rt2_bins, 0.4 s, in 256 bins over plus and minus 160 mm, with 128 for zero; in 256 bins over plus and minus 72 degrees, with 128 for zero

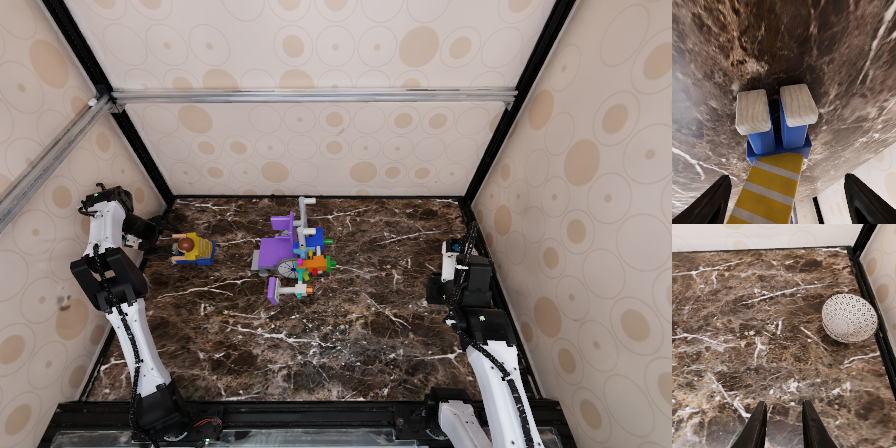R 278 -320 209, 75 -3 -66, -4 -100 0, 27. L 478 447 81, 20 -42 -89, 98 6 19, 81. Camera -109 -58 888, 64 -1 -77, 0 -100 1

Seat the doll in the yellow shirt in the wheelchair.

0 128 128 128 128 128 128 182 132 126 118 128 128 128 34
